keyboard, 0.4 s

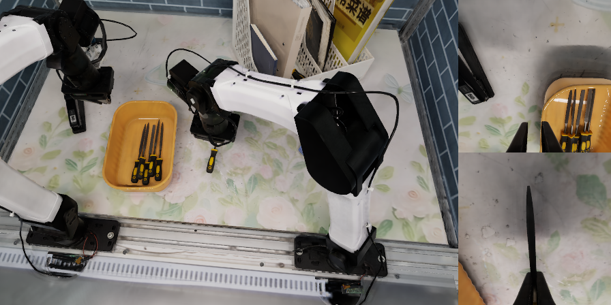R -29 649 353, 2 99 12, 98 1 -22, 4. L -307 592 429, 0 99 12, 100 0 1, 17. Camera 710, 0 90 43, 100 0 0

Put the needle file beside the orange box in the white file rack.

R> d42 r23 w10 i16 q4 j1 x4 L> x1
